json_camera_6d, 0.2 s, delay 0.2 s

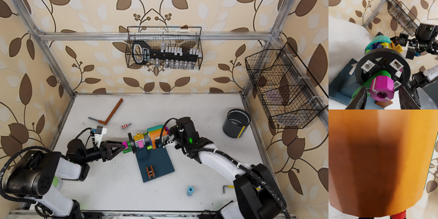R 37 105 878, -38 -15 91, -20 -95 -24, 20. L -191 164 833, 94 -24 22, 25 9 -96, 43. Camera 901, -2 -63 -78
{"right": {"position": [0.037, 0.105, 0.878], "rotation": [-0.904, 0.272, -0.330, -0.200, -0.951, -0.235], "gripper": 0.020}, "left": {"position": [-0.191, 0.164, 0.833], "rotation": [-0.216, -0.965, -0.149, 0.246, 0.094, -0.965], "gripper": 0.043}}

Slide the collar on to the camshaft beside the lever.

{"right": {"position": [0.029, 0.107, 0.874], "rotation": [-0.885, 0.282, -0.369, -0.201, -0.949, -0.244], "gripper": 0.000}, "left": {"position": [-0.210, 0.173, 0.826], "rotation": [-0.211, -0.966, -0.152, 0.241, 0.099, -0.965], "gripper": 0.043}}
